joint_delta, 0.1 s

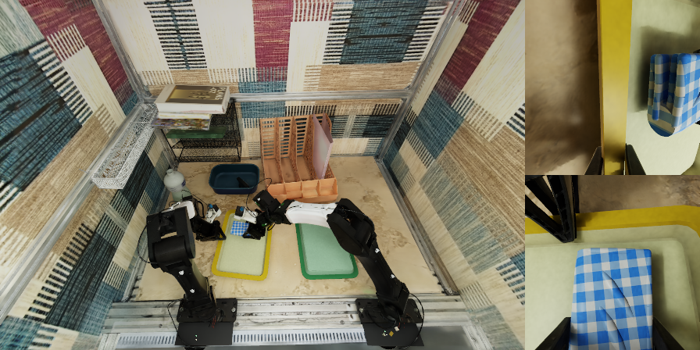R joints 52 132 95 -15 -24 -20, 293 186 28, 0 69 -72, 99 -12 -11, 59. L joints 16 97 51 -50 30 23, 258 291 24, 4 -51 -86, -9 -86 50, 15. Camera -160 91 882, 66 3 -75, 1 -100 -3

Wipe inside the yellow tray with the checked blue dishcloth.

R472546553449474465459 L500500500500500500485
